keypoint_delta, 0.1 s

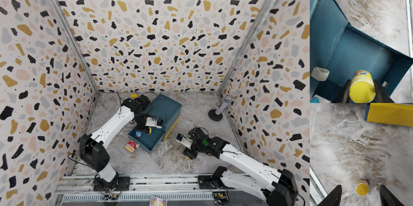R 196 781 286, -37 90 24, 51 -2 86, 57. L -31 691 368, 35 94 -3, -14 2 -99, 35. Camera 885, 1 77 64, 100 -1 0

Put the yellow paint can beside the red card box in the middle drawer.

R526512491511507484516510492 L525505488502498515497500446
